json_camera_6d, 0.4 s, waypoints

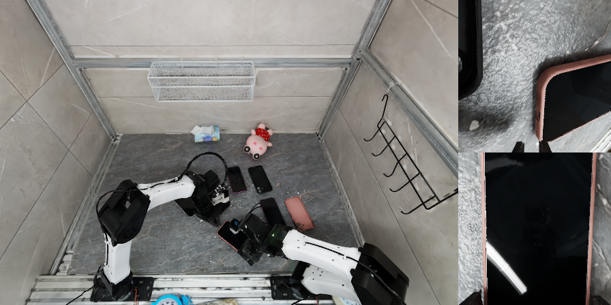R 75 355 825, -27 44 86, 62 -60 51, 73. L -55 285 873, 36 80 47, 71 9 -70, 13. Camera 888, 0 -64 -77
{"right": {"position": [0.075, 0.355, 0.825], "rotation": [-0.738, -0.666, 0.109, 0.617, -0.602, 0.506], "gripper": 0.073}, "left": {"position": [-0.055, 0.285, 0.873], "rotation": [0.607, -0.589, 0.534, 0.708, 0.095, -0.700], "gripper": 0.013}}

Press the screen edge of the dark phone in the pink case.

{"right": {"position": [0.077, 0.350, 0.815], "rotation": [-0.749, -0.651, 0.121, 0.610, -0.608, 0.507], "gripper": 0.073}, "left": {"position": [-0.055, 0.286, 0.873], "rotation": [0.610, -0.586, 0.533, 0.706, 0.096, -0.701], "gripper": 0.012}}
